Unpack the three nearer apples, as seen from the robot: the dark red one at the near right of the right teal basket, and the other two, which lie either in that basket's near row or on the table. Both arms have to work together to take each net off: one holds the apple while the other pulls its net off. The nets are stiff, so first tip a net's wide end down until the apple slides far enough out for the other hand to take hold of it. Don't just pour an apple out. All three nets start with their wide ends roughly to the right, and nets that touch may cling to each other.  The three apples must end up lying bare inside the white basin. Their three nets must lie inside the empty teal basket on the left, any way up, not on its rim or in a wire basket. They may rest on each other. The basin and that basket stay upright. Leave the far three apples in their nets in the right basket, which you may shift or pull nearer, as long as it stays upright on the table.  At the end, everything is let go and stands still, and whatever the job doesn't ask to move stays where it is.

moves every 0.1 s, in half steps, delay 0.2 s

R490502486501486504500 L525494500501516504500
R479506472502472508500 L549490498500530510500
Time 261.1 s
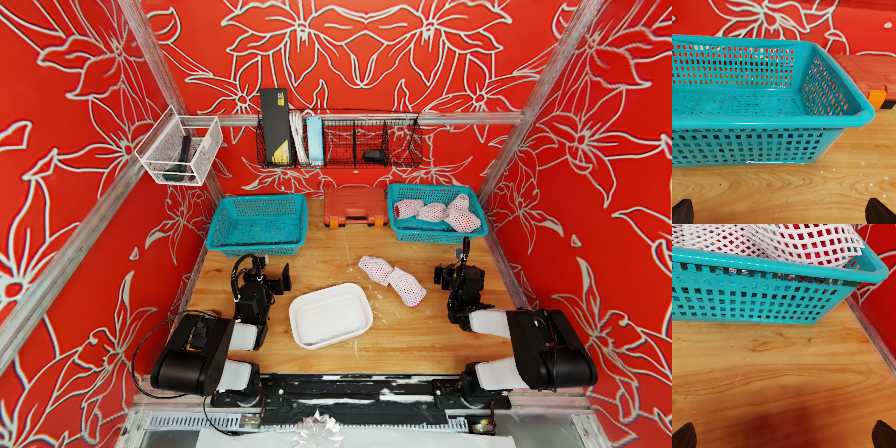C550 R601699369531540586595478476097 L445691367505520598600493496098

R472504462502460510492 L570484499501544514500
R464496463507452513492 L581476501504552516500
R456492470507446513487 L589472503506556517500
R449496469505442513491 L591474502506558517500
R445496468503440514487 L592478498506558517500
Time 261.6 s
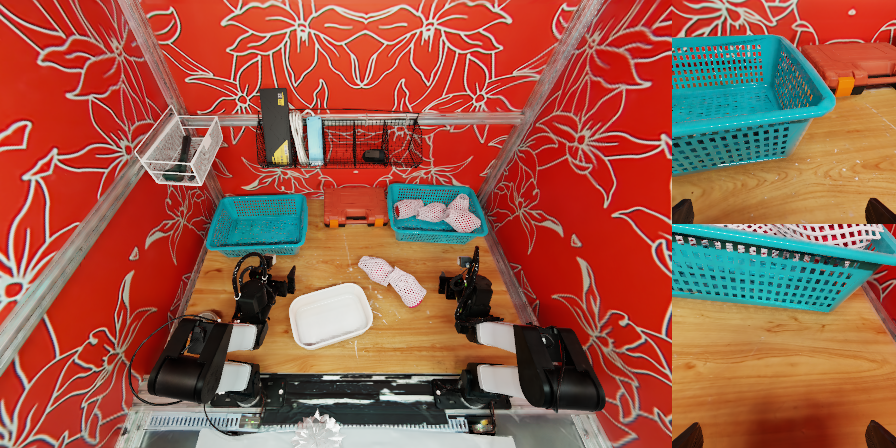C550 R599701362513542590599484493085 L454691366524522595597499476098

R444500464501438514492 L592480496508558517500
R441504459501438514487 L591484494509560518494
R438508456499438515491 L591488494507560519494
R434510450500436516487 L591492494507560519495
R434508448502436516491 L591494492507558519500
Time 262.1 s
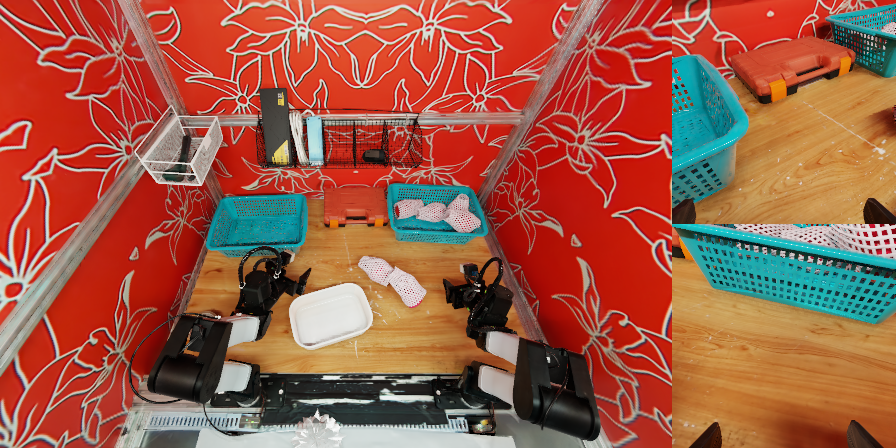C550 R594700357482539590597492522064 L469688367551524583584509446093

R435508446504438517488 L588498489507558519500
R434510442504438517492 L585498487507558519500
R438510441505438519494 L585496487506558517500
R440506440507438519500 L585498485506558517500
R448500449508444517500 L574500484504552516495
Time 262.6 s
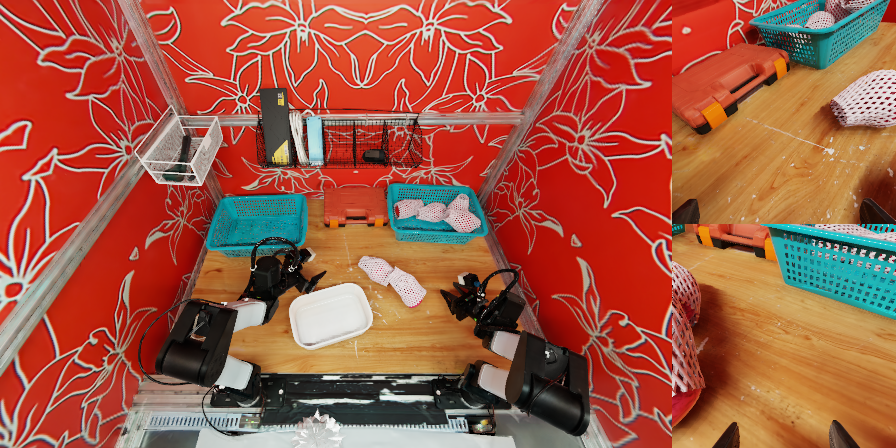C550 R587702348452535580586500552047 L484687367572529563560520423091

R454494454508452517500 L562502483503546514495
R458494455506458517500 L552502483503540512500
R462496456504464517500 L548504484502538510500
R465494457502468518500 L546502485502534510500
R467492459502470516500 L542500486502532508500
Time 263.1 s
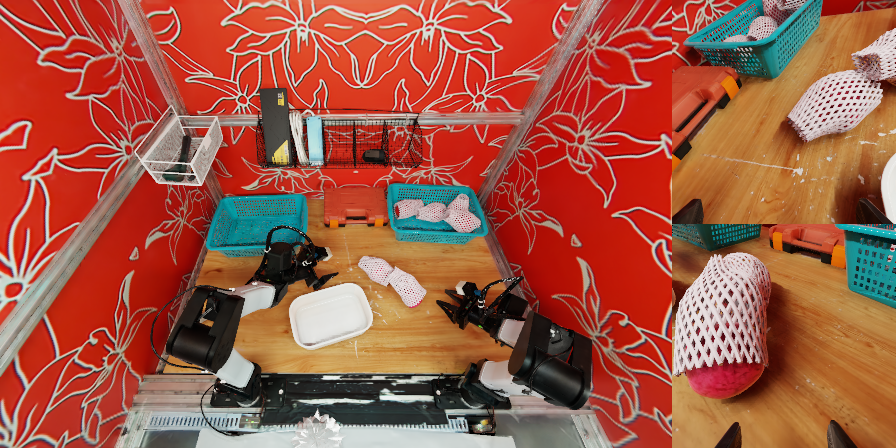C550 R581703343430530565569502573046 L495687366583534545537526411087

R468490461502474516500 L540498486501530506500
R470488460500476518500 L538498487499530506500
R470486462500480518500 L542498488500532508500
R475484465498484519500 L548498486500536508500
R479480472498490517500 L560498483500544510495
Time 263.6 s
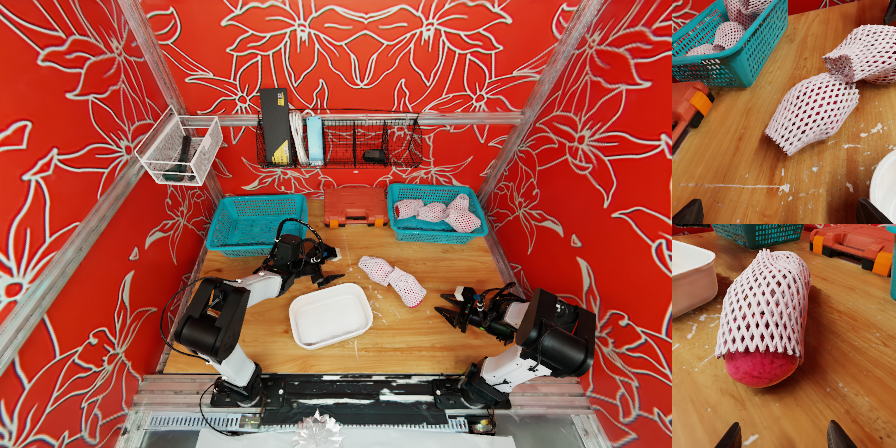C550 R579705339420527553555501583046 L502688366586539532522529407087

R483478480496496517500 L567502480501550512495
R486478485496500515500 L570504477499554515500
R489480488494502516500 L570506473500556516500
R489480490494502516500 L565508470498556517500
R492482492492502516500 L559510465496554517500
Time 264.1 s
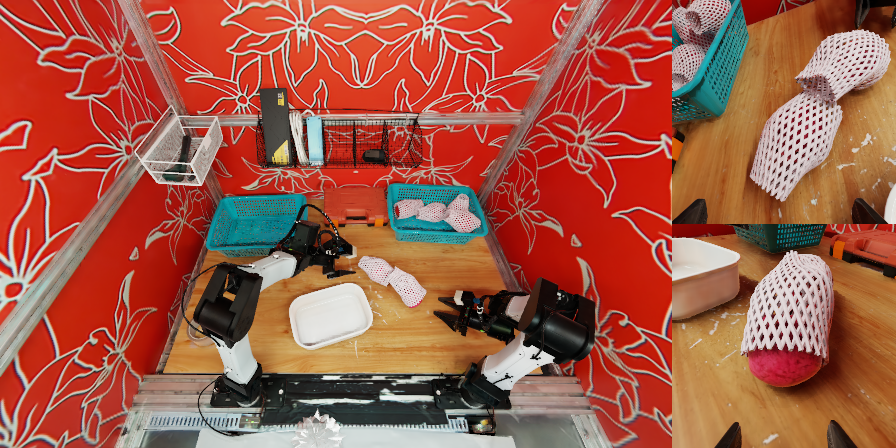C550 R577704336417525549550499586046 L517686368588547509491535407083

R492484492491502515500 L555512462494552516500
R495488495493502512500 L552512461492550516500
R497494495494502508500 L548512460489548515500
R497498497495502505500 L541510459489546515500
L525508459488534511500
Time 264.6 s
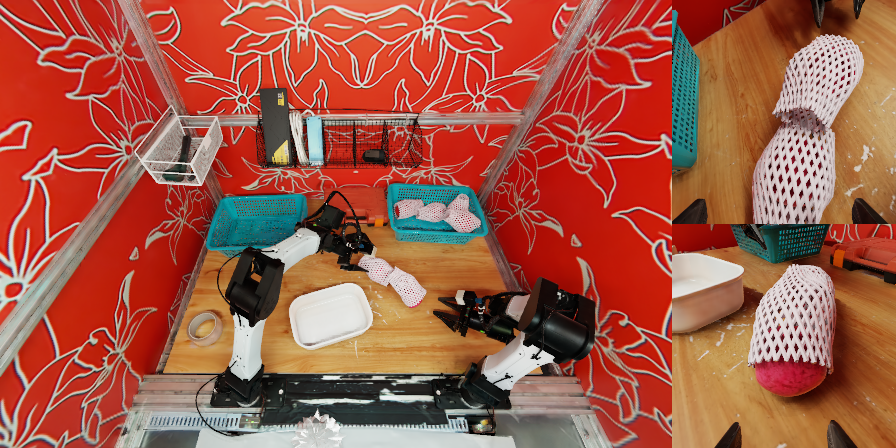C550 R576702335416521549551504586046 L530687368581557487461536415083

L517508459488530509500
L513506462486526510500
L520504472490524509500
L514504472489520507500
L509506469487518507500
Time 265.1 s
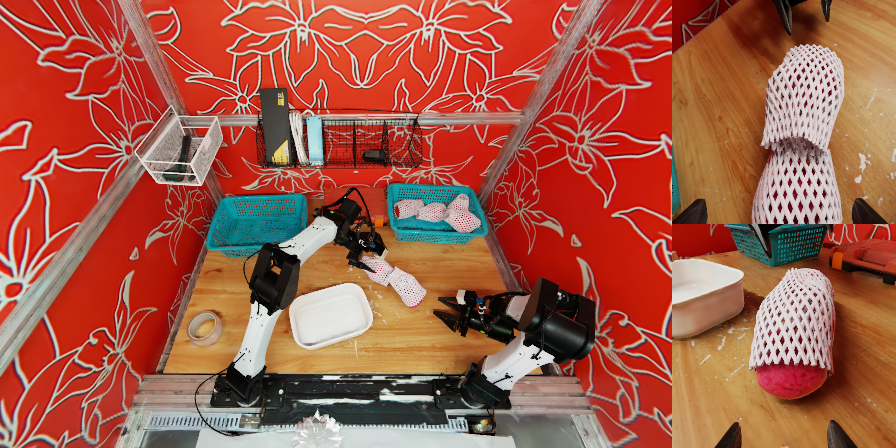C550 R576702335416521549551505586046 L535687367575561474446534423083

L507506471487516507500
L511506477489516507500
L510508475490516509500
L508508473490516509500
L502508473488512509500
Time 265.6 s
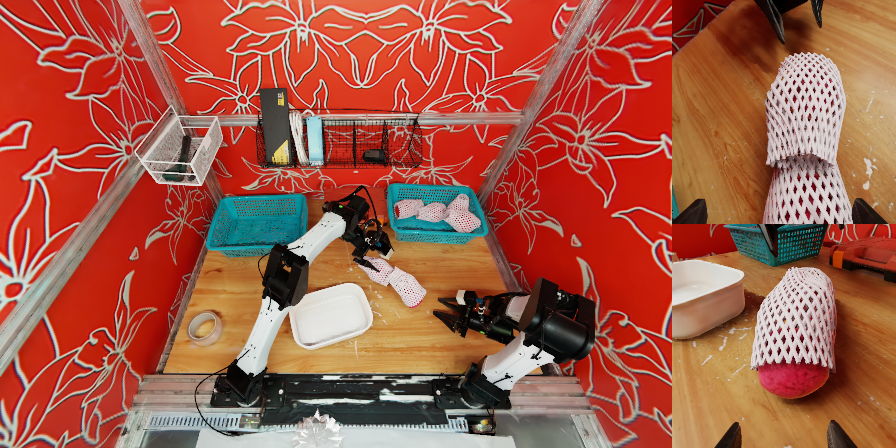C550 R576702335416521550552506585046 L539687367572562469440534428083

L496510474487508507500
L492510475487504507500
L493508479489502505500
L496508483489502505500
L496508483491502504500
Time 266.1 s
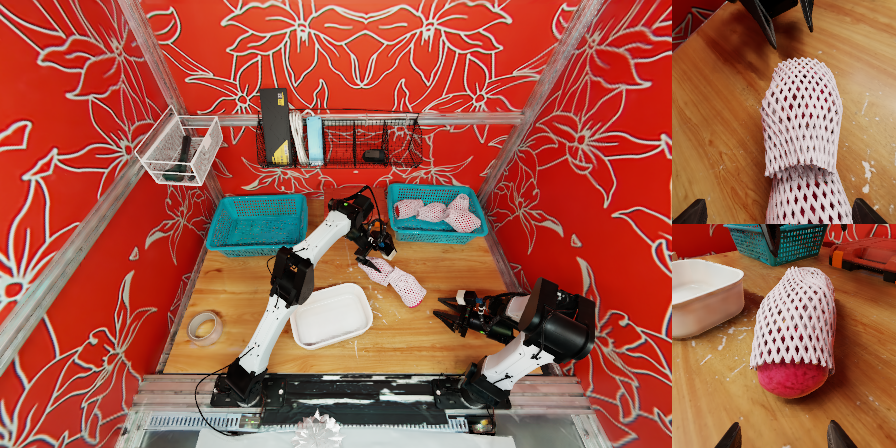C550 R576702335416521550552506585046 L539687365569563466436532430083

L496506484490502502500
L500504490494502501500
L501504494
L503502495
L504498499
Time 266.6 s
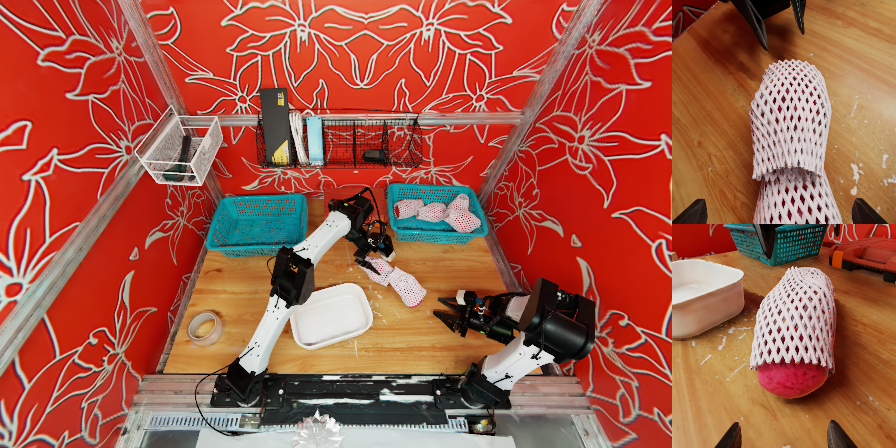C550 R576702335416521550552506585046 L538689363567564463435527429083

L504492501
L502492501
L502494501
L502494501
L502496501
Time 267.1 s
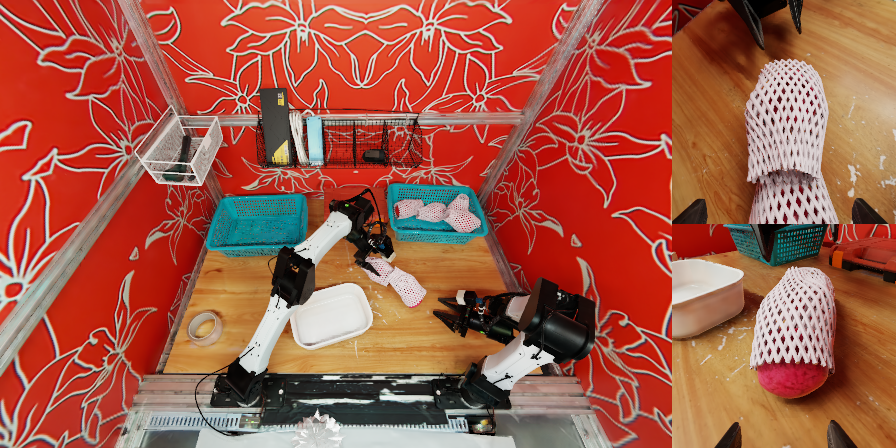C550 R576702335416521550552506585046 L539688363567564462435527429083

L502496501
hold
hold
hold
L516520490499496504500
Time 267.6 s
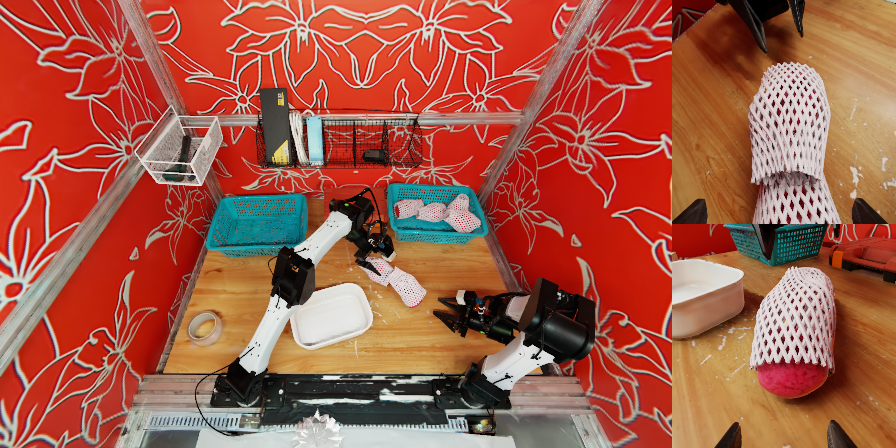C550 R576702335416521550552506585046 L539688363568563463435528429083

L534538479498492511500
L547554472497488513500
L552544475503486514500
L543532492511486510500
L531520507514486505500
L519506518515488501500
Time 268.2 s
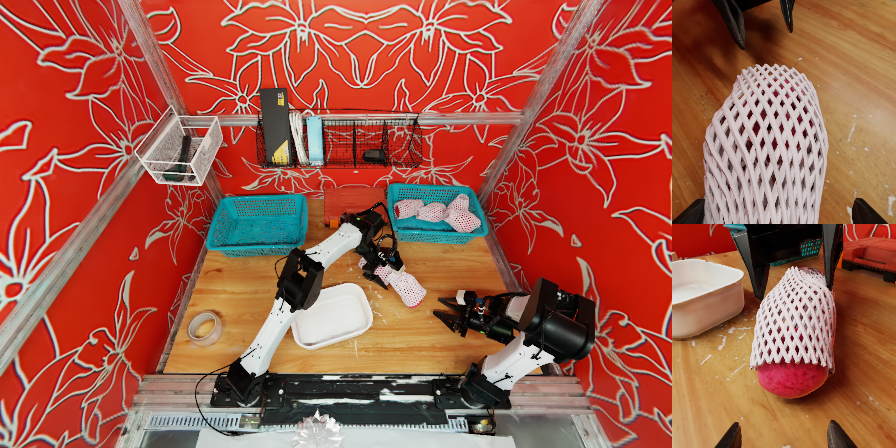C550 R576702335416521550552506585046 L547701355563566459434518427083

L511498518513490501500
L507486519512492499500
L500484516511492502500
L497486513509494502500
L497486511509494502500
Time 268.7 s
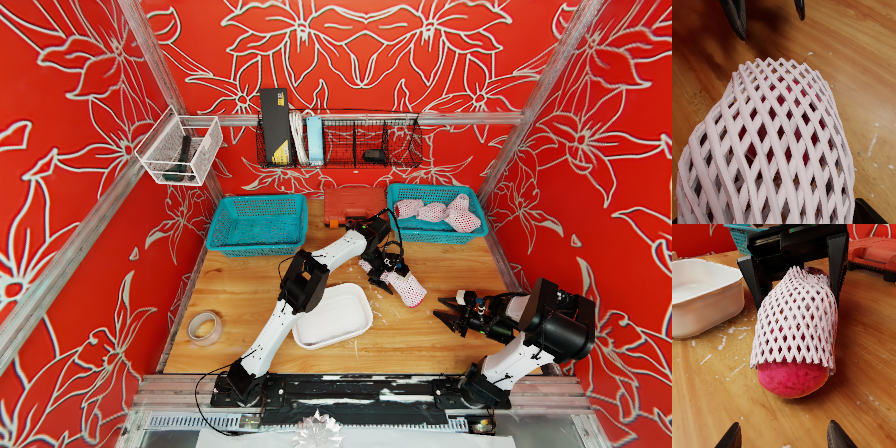C550 R576702335416521550552506585046 L550705355564566462436519425083

L497484511509494502495
L497484511509494502495
L496482509509496502490
L498486507507498502490
L499488504504498501490
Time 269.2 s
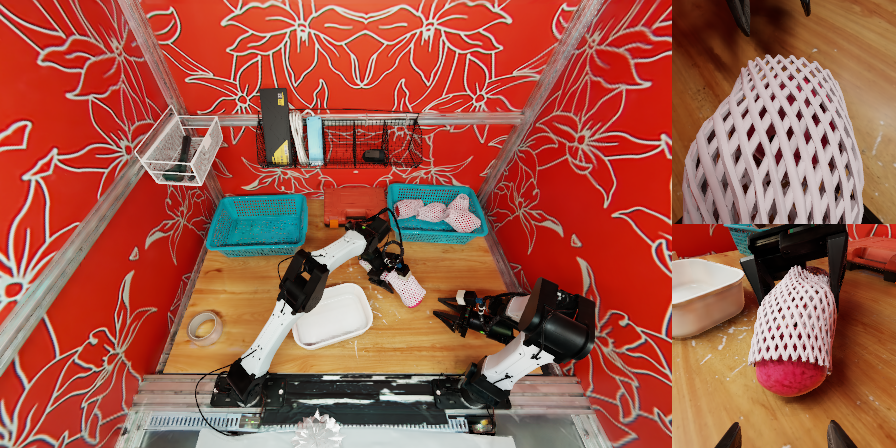C550 R576702335416521550552506585046 L549704356564568465438520424073

L499492502502500500490
L500494500501500498490
L500496500500500498490
L500498500500500498490
L502498500500500498490
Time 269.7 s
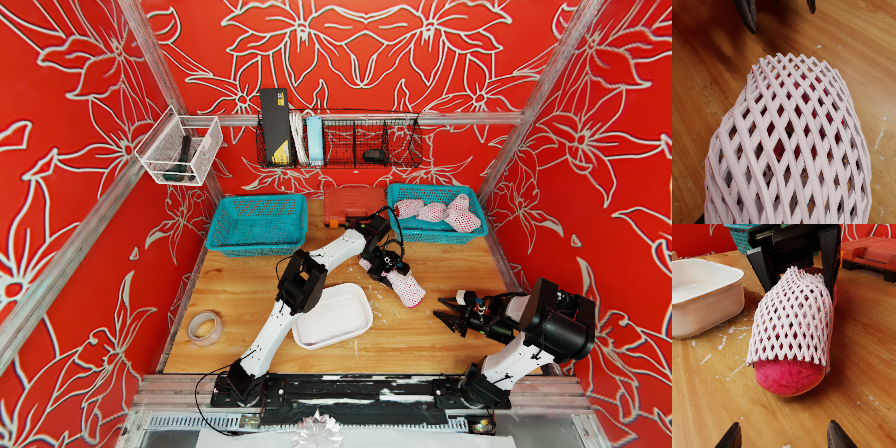C550 R576702335416521550552506585046 L549703357564569466438521424060

L502498500500502498490
L502498500500500498495
L502498500500500498495
L512490491500500498495
L519484483500502500505
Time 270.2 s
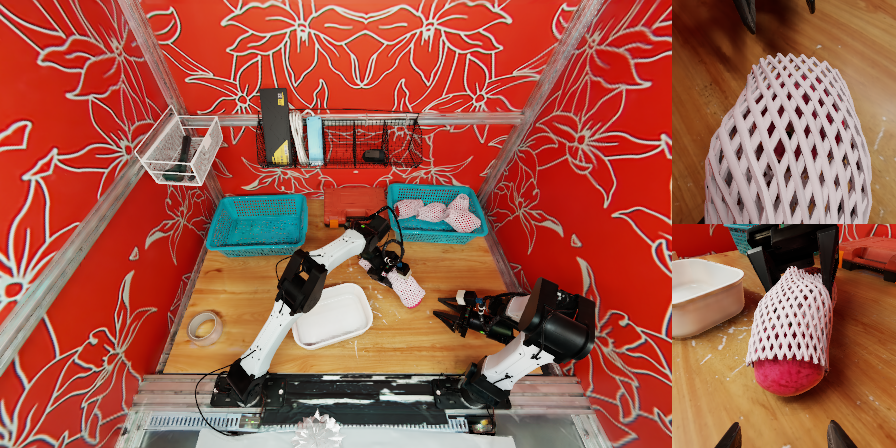C550 R576702335416521550552506585046 L549703357564569466438521424059

L522482480
L525462477
L526444481
L518450489
L509466496
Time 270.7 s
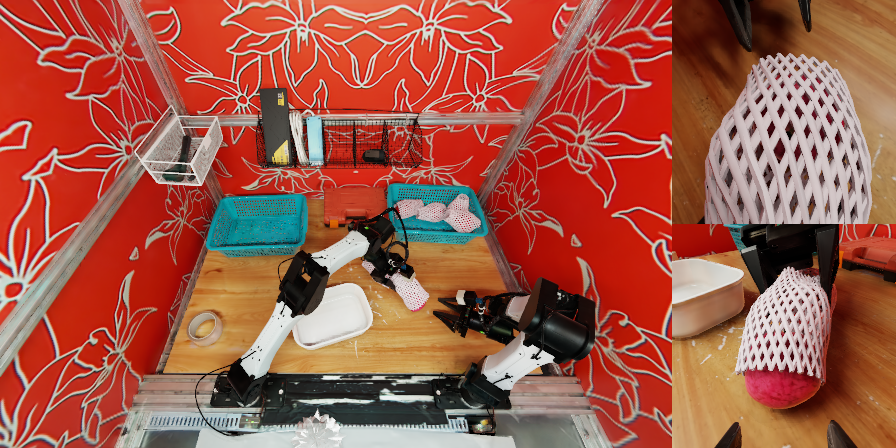C550 R576702335416521550552506585046 L553700353564568465437520425059

L500484498
L498492500
L500492502
L501490504
L503492503
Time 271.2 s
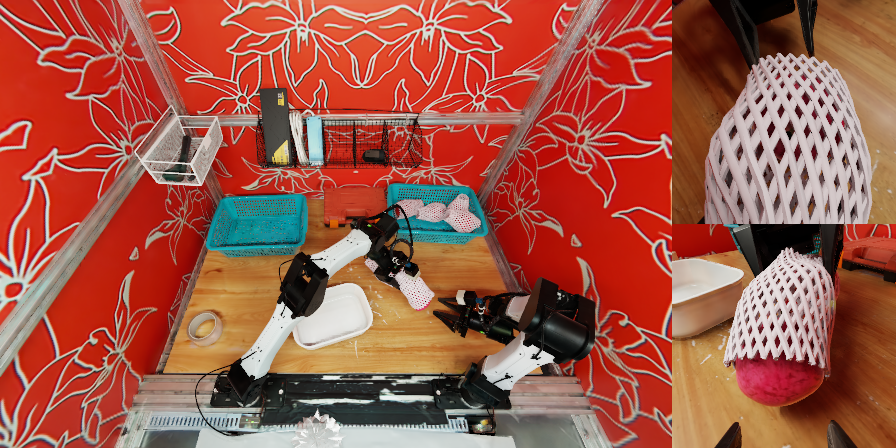C550 R576702335416521550552506585046 L554697353564568465437520425059

L500496502
hold
hold
hold
L487508507494500493490
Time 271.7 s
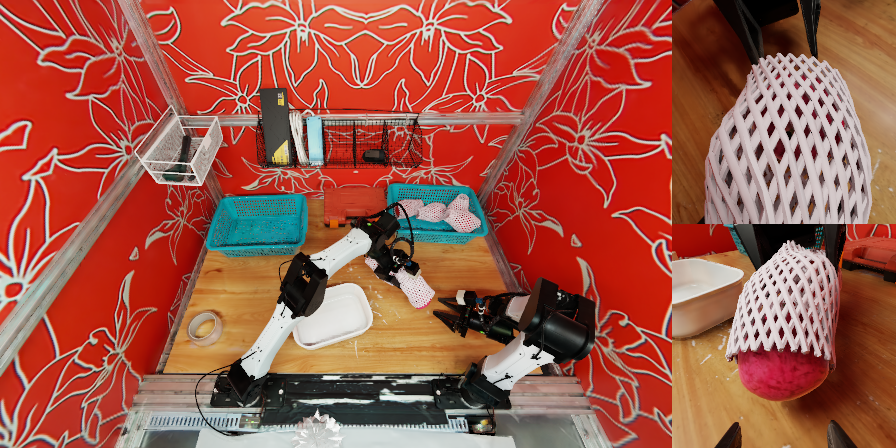C550 R576702335416521550552506585046 L554696353564569466438521425059

L475514516489500488490
L466520521484500483490
L462516530482500476490
L475514523488502476490
L491512506491506480490
L508512492496508484490
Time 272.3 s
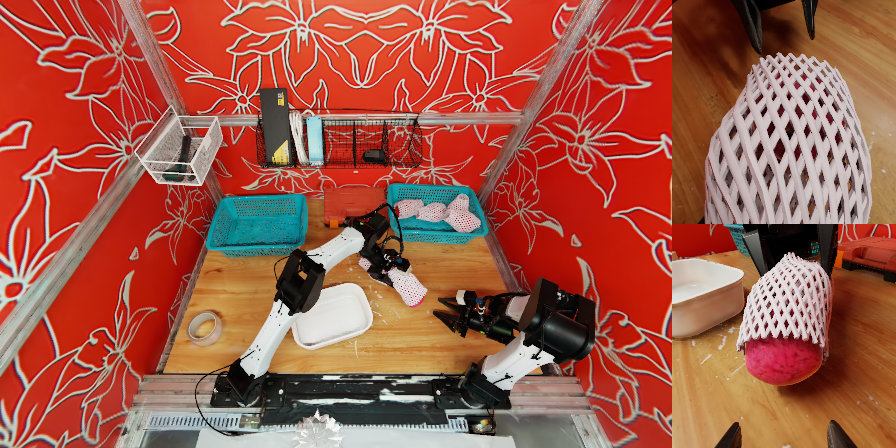C550 R576702335416521550552506585046 L547700358568563463441517421059

L515514484497508486490
L520518479496506491490
L524516473494506493490
L528510473496506493490
L526510473494504493490
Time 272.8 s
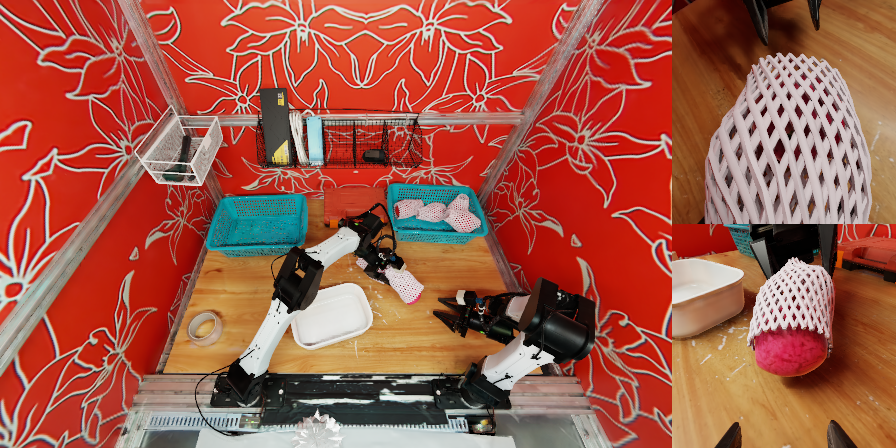C550 R576702335416521550552506585046 L549701357570561463441521422059

L521512476493502496490
L518510481493502496490
L518508481493502496490
L518508479495502495490
L514508482495502497490
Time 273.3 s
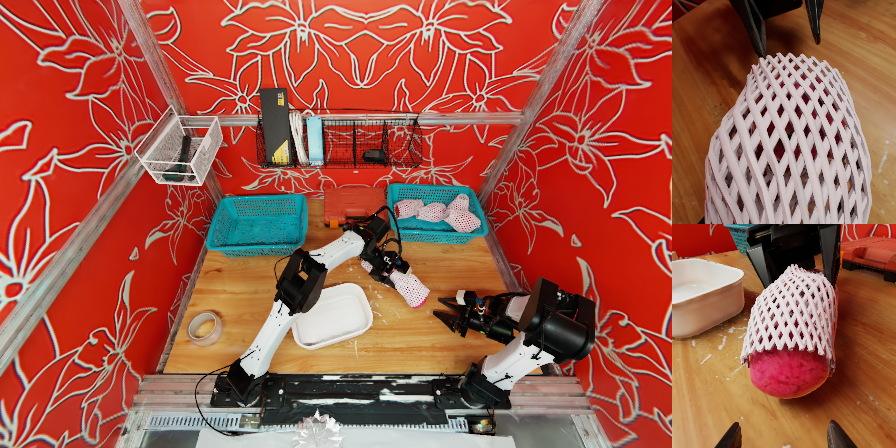C550 R576702335416521550552506585046 L552701355571560462440521423059

L508510484493502498490
L505506488495502497490
L503506489495502497490
L503508489495502497490
L503506489495502497490
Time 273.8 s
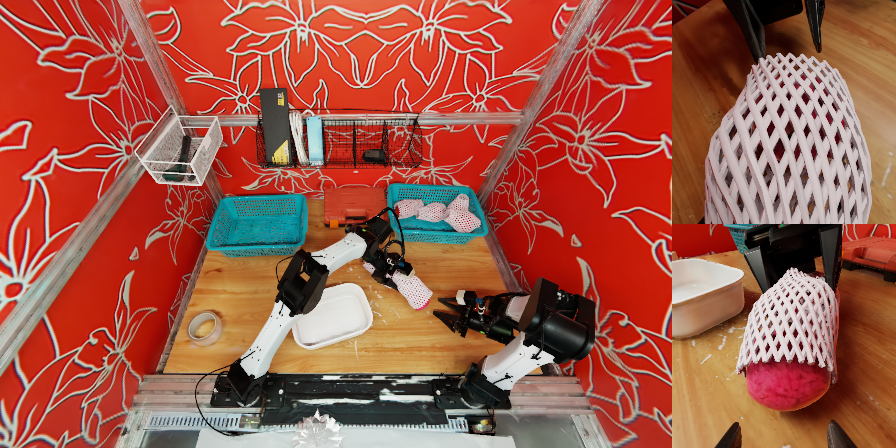C550 R576702335416521550552506585046 L554702354571560462441521422059

L502506491
L501504494
L499502494
L499502496
L499502496
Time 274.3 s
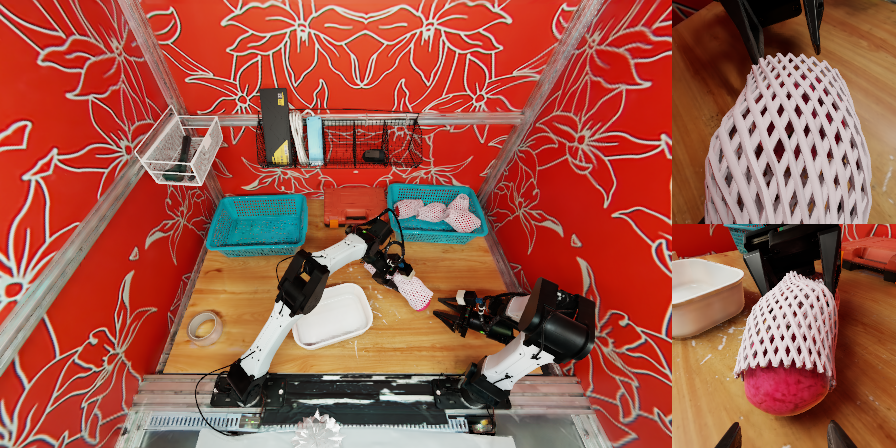C550 R576702335416521550552506585046 L554702353571558461440521423059

hold
hold
hold
R494500501499504494540 L500502498498500500505
R488502501497510488540
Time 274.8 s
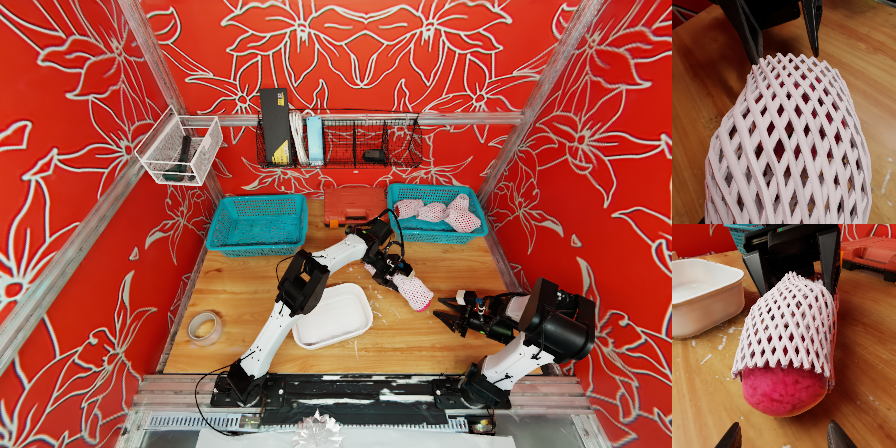C550 R576702335416521550552506585056 L554702353572558461440521423059

R485502506496514483532
R488506517493516481513
R493508531492518483506
R493508537490520486500
R487504548494518491500
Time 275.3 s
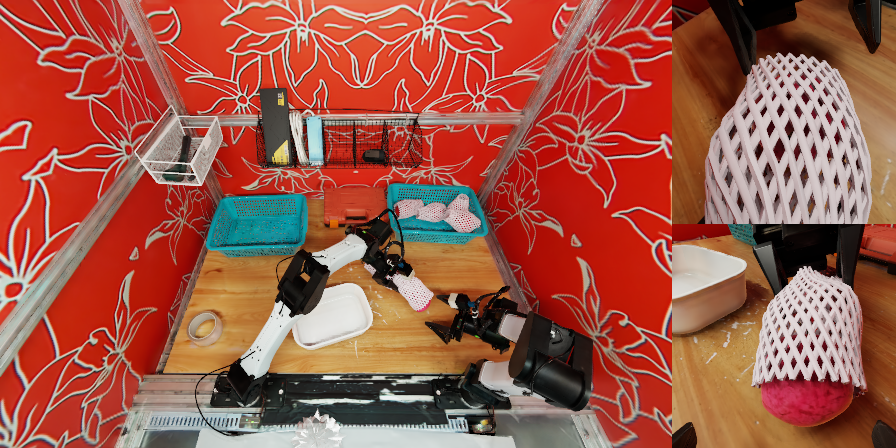C550 R570703333421531553557502582097 L554702353572558460440521423059

R481502558499516494500
R476498570503514497500
R475492574508512498500
R482486568512512499500
R488480559514512499500
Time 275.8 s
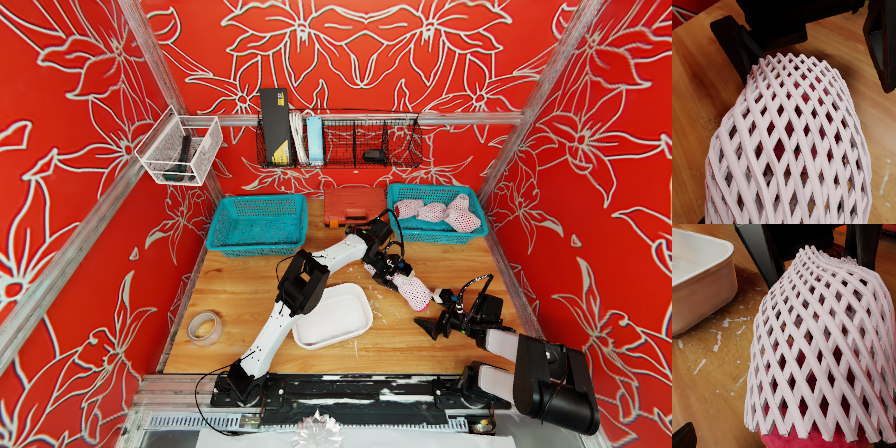C550 R563707337423538552559508581097 L554702353571558460440520422059

R497476548516510498500
R498472542520506497500
R502476533516504498500
R500478527514502499500
R502480524514502499495
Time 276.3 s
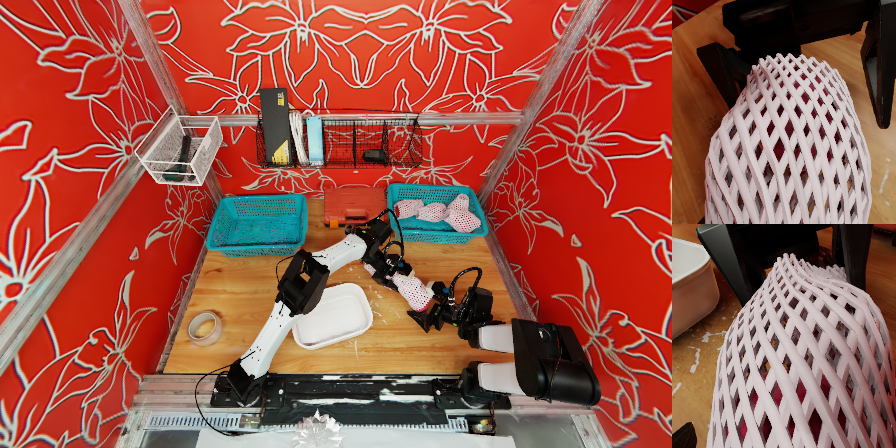C550 R561707342426538555562507578097 L554702353571558460440520422059

R501480522514502499495
R501480522514502499490
R501482520514500499490
R500484518512500499490
R500486516510500498490
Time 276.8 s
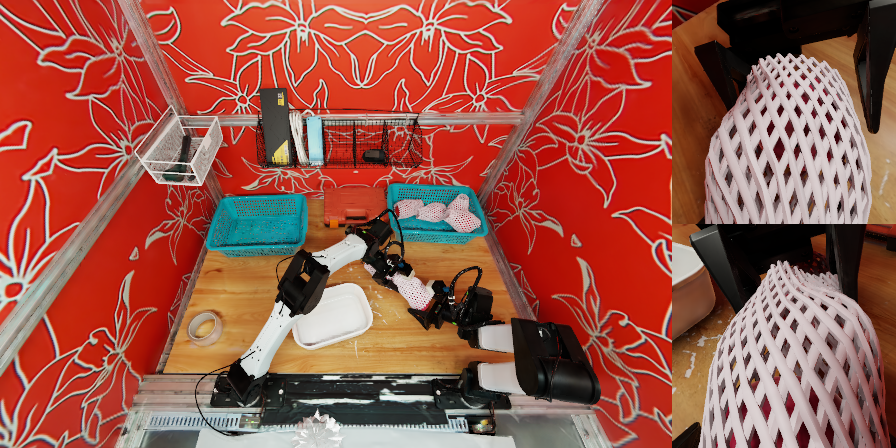C550 R562706343426537557563506578083 L554702353571558460440520422059

R501488512508500498490
R500490508506500499490
R499490506506500499490
R499492506506500499490
R499492506506500499495
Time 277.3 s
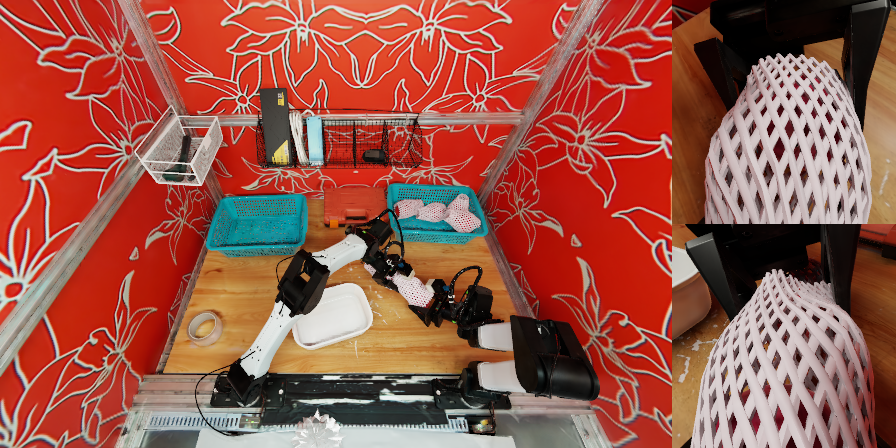C550 R562706344427536557563505578075 L554702353571558460440521422059

R501492506506500499495
R501492506504500499495
R501492506504500501505
R501492504 L500502500500500502526
R501492504 L500502500500500502526
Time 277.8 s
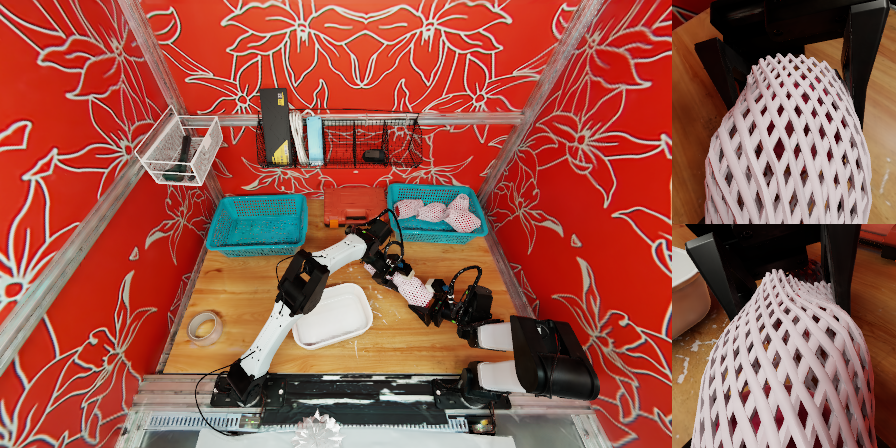C550 R562705344427536557563504578075 L554702353572557460440521423059

R500496502 L500502500500500502516
L497504503
R499502494 L497504503
R498506492 L497504505
R498506492 L497504505
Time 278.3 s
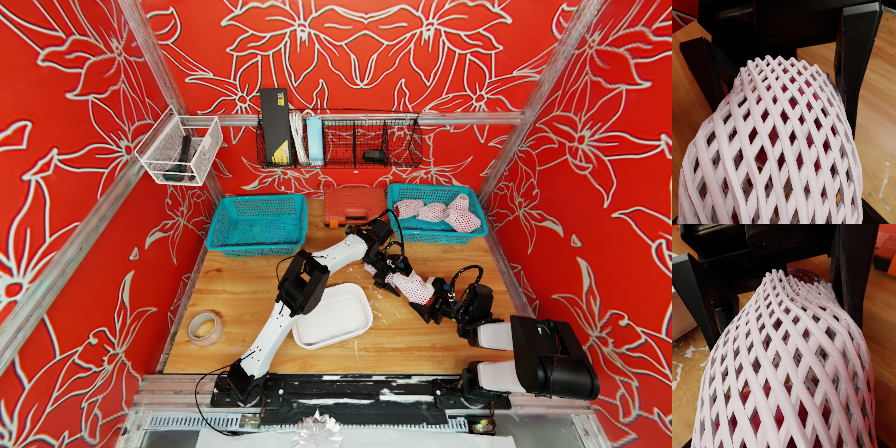C550 R562704346427534559563501578075 L554702352572557460440521423083

R498506492 L497504505
R498506492 L483484514
R498506492 L468462522
R501506494 L450446533
R501506494 L438436542501498498500
R501508494 L426448553501496496500
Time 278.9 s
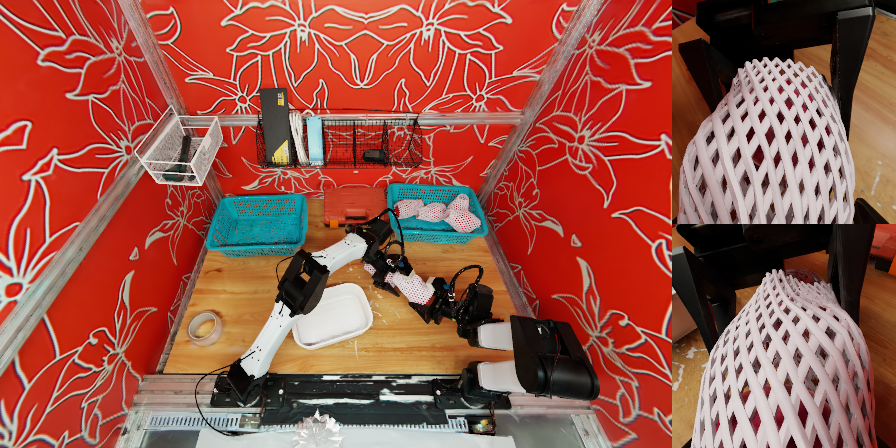C550 R562704346427534559563501578075 L551698354570558459440518422083

R498508492 L420462552500496492500
R499508494 L422470550498496490500
R499506494 L446470532499498488500
R500504498 L452474532499500486500
R500504498 L449480535499500486500
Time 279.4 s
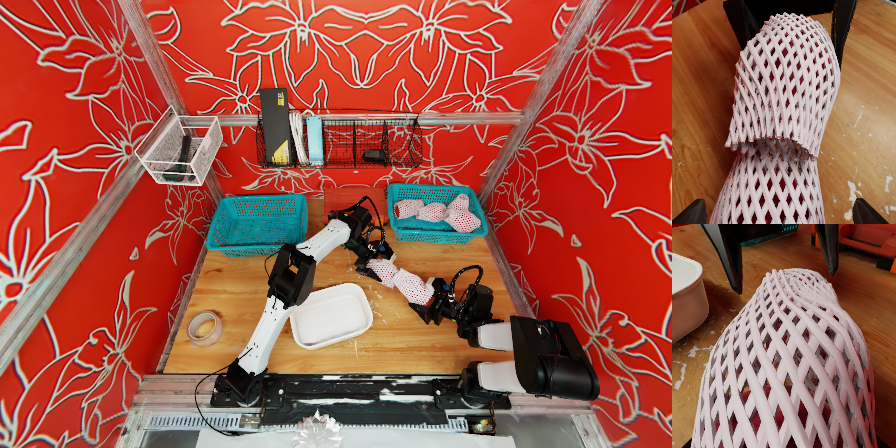C550 R561704345426534558563502578075 L537696365572559463445516418083

L444482540499498486500
L453492534497498486500
L454504532493498489500
L465506525493500489500
L470504522495500489500
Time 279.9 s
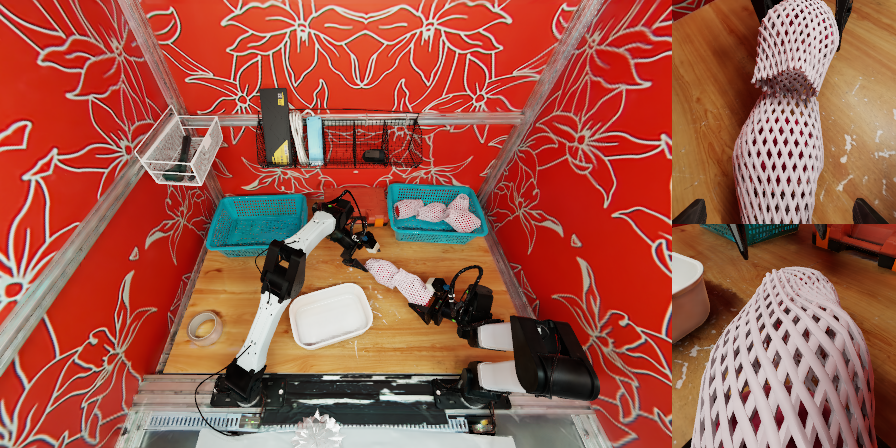C550 R561704345426535558563503578075 L527695373575556466448518416083

L475500514495500489500
L477496514495500489500
L481494515498500490500
L485496514496500491500
L484496510496500491500
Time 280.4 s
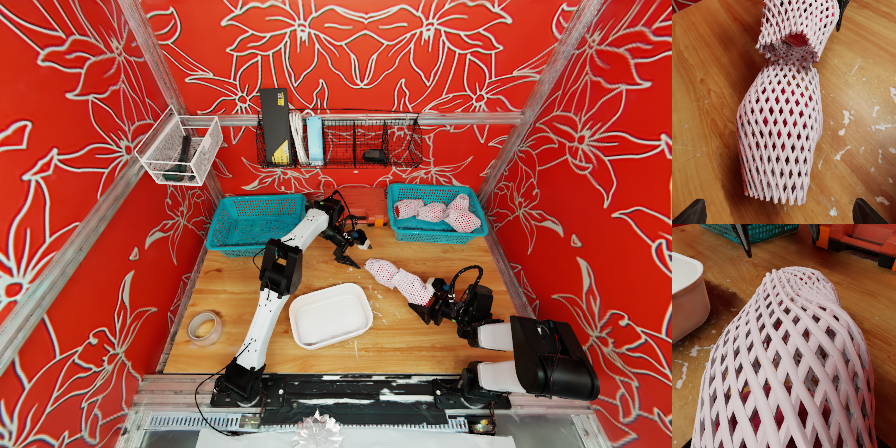C550 R561704345426535558563503578075 L522696376576555465449518416083

L484498510496498491500
L482498511496498491500
L488498509496498491500
L493496504496500491500
L499496502496500491500
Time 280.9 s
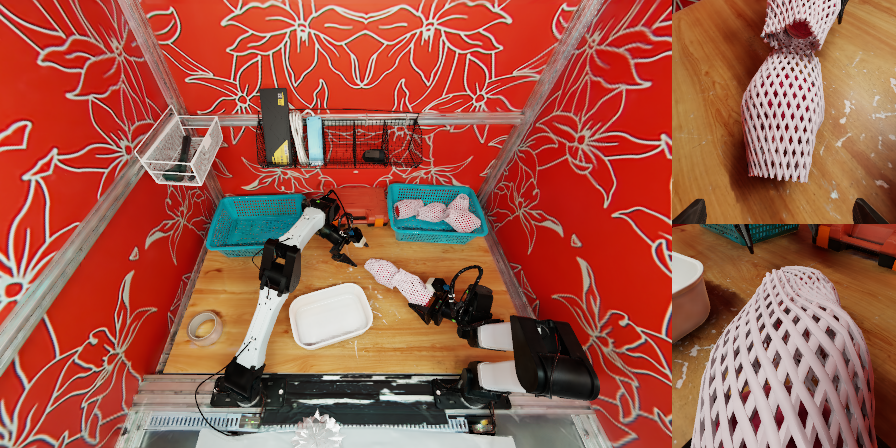C550 R561704345426535558563503578075 L519697378577554466450518415083

L500494502498500490500
L500492502498500492500
L499494502498500492500
L499494502498500492500
L499496502
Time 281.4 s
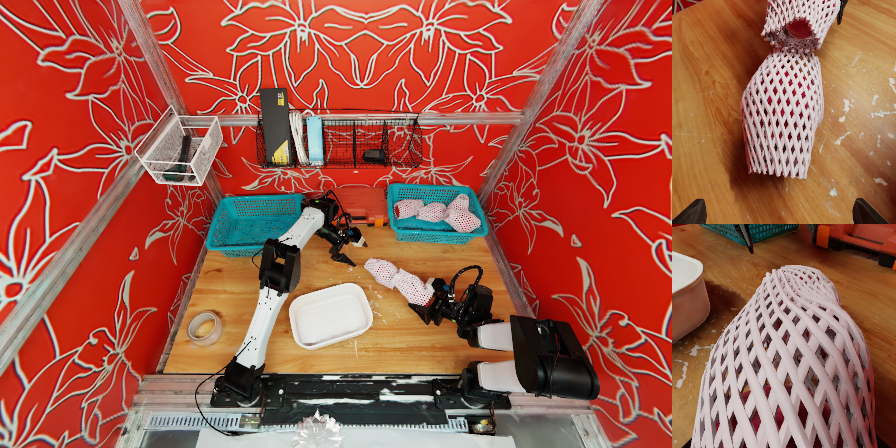C550 R561704345426535558563503578075 L519697378577553465450518415083

hold
hold
hold
hold
hold
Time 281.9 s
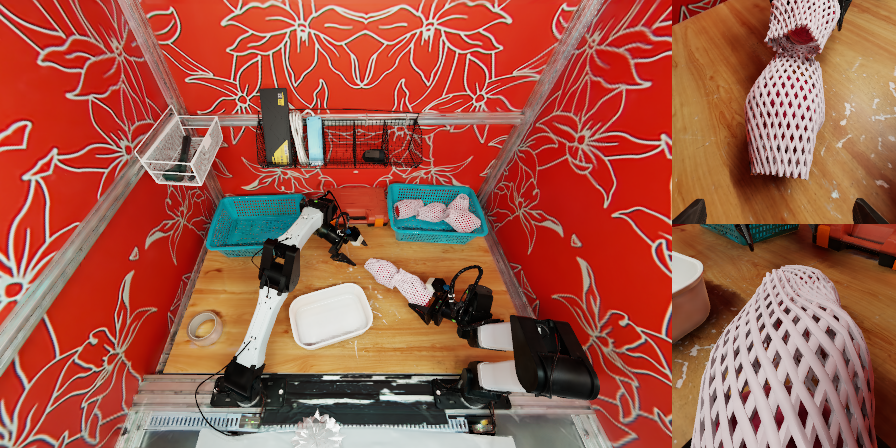C550 R561704345426535558563503578075 L519696379579550465451518415083

hold
R502500500501500498490 L521516493496498501500
L544532487494496499500
L558546484492496500500
L569544481494496499500
L567532486
L551536492501494496500
